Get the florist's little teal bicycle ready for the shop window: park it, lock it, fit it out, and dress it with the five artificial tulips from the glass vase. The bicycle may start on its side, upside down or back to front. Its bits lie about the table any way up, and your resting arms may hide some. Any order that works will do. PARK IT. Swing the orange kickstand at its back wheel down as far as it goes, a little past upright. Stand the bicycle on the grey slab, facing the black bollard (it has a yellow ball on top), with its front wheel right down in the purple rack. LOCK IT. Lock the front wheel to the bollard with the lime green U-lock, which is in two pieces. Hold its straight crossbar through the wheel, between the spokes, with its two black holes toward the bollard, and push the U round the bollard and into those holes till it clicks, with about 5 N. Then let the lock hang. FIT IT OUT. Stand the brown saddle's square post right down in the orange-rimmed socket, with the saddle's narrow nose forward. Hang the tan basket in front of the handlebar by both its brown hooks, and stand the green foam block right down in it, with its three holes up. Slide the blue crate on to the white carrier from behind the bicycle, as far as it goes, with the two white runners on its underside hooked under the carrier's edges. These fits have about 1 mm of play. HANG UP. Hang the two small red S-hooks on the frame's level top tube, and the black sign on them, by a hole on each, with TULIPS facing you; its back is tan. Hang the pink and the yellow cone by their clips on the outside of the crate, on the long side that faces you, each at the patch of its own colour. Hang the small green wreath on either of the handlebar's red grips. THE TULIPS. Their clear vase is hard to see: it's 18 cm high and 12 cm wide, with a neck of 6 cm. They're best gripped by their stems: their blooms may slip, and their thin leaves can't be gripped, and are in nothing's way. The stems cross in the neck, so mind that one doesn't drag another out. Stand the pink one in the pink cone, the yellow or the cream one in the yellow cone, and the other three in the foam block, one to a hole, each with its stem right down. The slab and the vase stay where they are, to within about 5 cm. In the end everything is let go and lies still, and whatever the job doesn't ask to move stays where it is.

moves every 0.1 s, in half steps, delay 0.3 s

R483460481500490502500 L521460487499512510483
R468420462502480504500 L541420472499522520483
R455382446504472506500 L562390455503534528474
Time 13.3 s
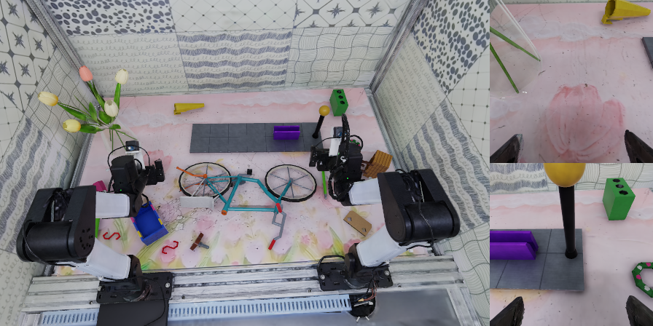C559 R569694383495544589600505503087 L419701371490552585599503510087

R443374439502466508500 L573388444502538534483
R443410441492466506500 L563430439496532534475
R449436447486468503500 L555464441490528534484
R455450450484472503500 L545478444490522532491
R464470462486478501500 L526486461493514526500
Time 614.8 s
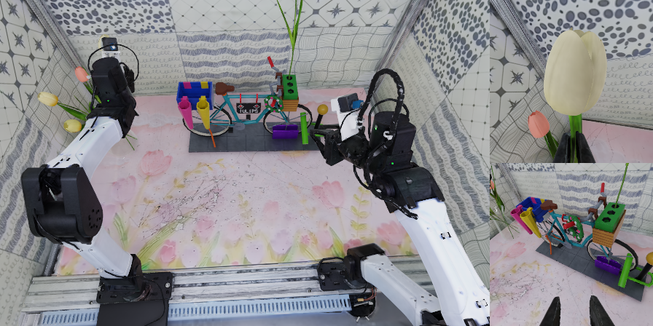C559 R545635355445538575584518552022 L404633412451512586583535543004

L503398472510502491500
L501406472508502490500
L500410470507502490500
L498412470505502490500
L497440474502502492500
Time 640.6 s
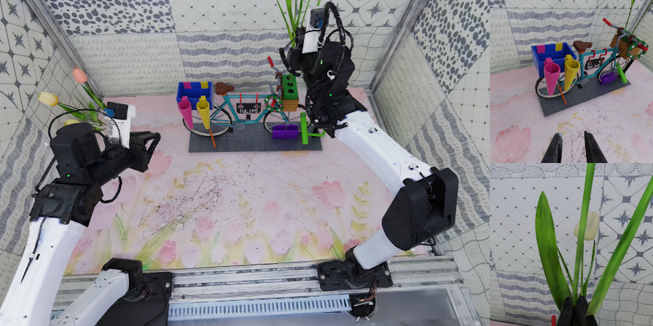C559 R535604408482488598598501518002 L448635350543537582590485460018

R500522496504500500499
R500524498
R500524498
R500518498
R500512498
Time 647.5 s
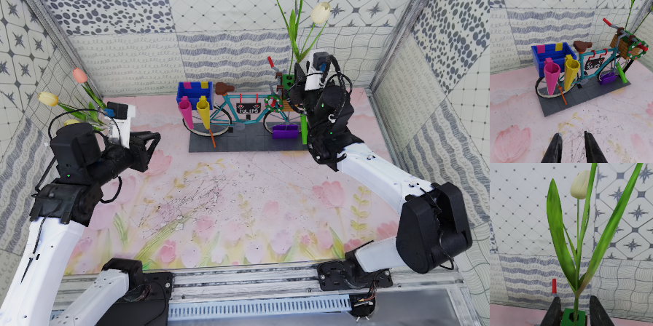C559 R538620397483487598598503518022 L448635350543537582590485460018

hold
R503512476490492497500 L477508521498488502505
R507520450480484497500 L456516540496474504505
R507524442476482497500 L448516547496470504500
R507530434470478496500 L437514557496464504505
R503550434462474496500 L431510561498460506505
R503568444458476494500 L435500553502462506500
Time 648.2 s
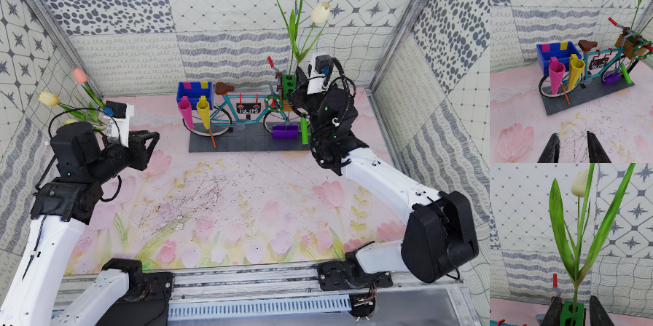C559 R539620392480489597598503520022 L445637353539539583592485464022

R503572440456474494500 L433494557504460506500
R501574432454472494500 L427496560504456506500
R501572438456474494500 L431496557504460506500
R502570430454474496500 L427500556502458506505
R502572426452472496500 L423500558502456506505
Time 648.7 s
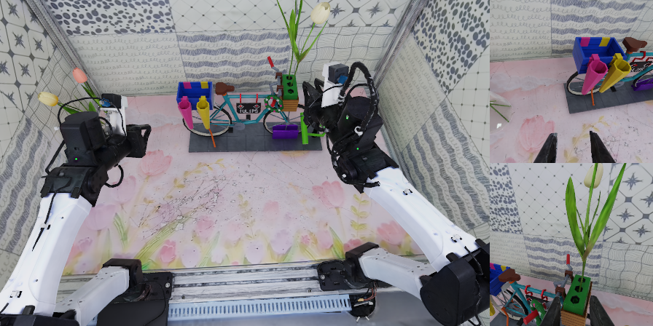C559 R542621379468502595595504532022 L436643363520546587598487485027

R503568432454474496500 L429496554504458506500
R504562424454474496500 L427500556504456508500
R502556418454472498500 L423502556502456508500
R500544424460474498500 L427496552504458506500
R497526446472480501500 L423498554502456506500
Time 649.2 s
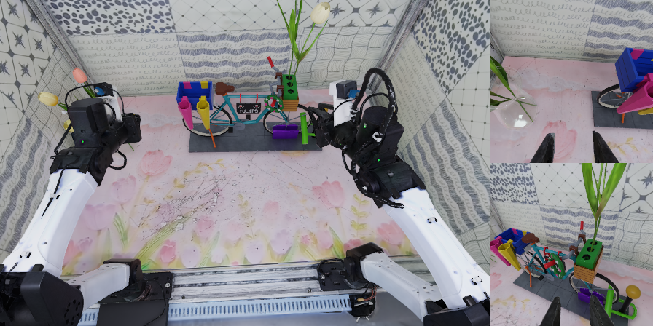C559 R544628365456522587590509543022 L425647374498550587599491508031

R492516468480486499500 L421502552502454508500
R493510484486490499500 L427500548502458508500
R496502492492494500500 L425506548500456508500
R498498496494496502500 L421508550500454508500
R500496498 L428504544500458508500
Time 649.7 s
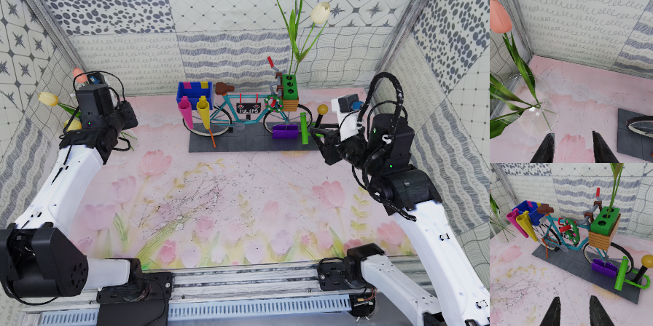C559 R545635355447536577585516550022 L414650386476552582595495530031

R500496500 L424510542498456508500
L426512538498456508500
L428512536498458508500
L445514517496468506500
L454516508494472506500
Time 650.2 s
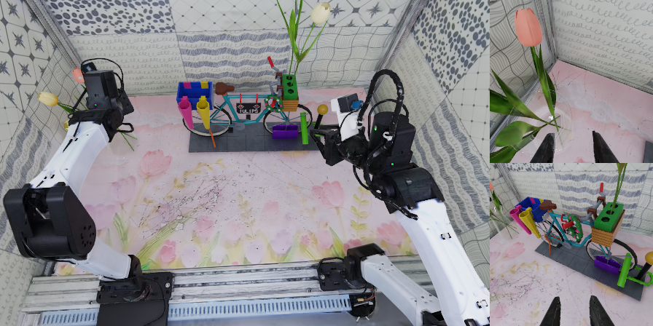C559 R545635355446538575584518552022 L403652397457552574586500551031

L458512506494474504500
L457510512494474504500
L460516508494476504500
L464520502492480504500
L468520498492482504500
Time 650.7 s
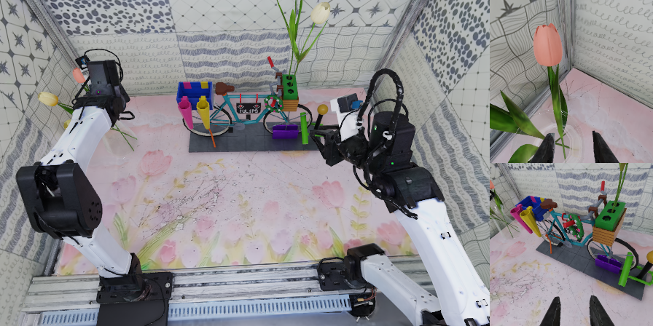C559 R544635355445539574584518552022 L395653404445551566577501563031

L470516500494482506500
L470514500494482506500
L470516500492482504500
L474514497494486504500
L478514493494488504500
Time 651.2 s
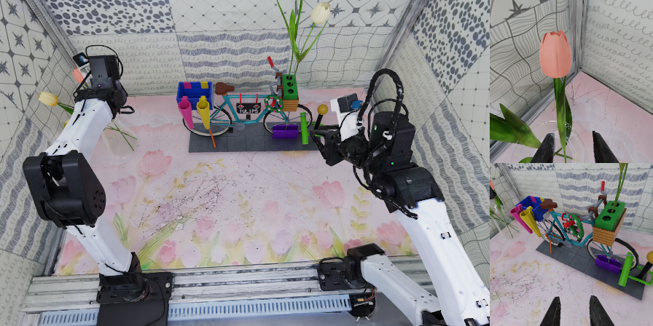C559 R544635355446539574584518552022 L391654407439551561572503569031

L483514489494490504500
L485514489494492504500
L487514489494492504500
L487514489494492504500
L486514491494494502500
